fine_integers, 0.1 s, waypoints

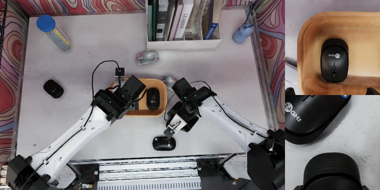R 189 -127 36, -25 24 -94, 73 69 -2, 59. L 285 95 121, 33 6 -94, -2 -100 -7, 82. Camera 131 17 834, 22 -1 -97, -4 -100 0
18927,-12708,3572,-11117,-25692,-1738,5930,28458,9531,12108,-30289,559,-5164,8247

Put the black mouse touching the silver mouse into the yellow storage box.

18776,-12070,9218,-12610,-25043,-2827,1817,28359,12527,14863,-30108,-1157,-5514,8376
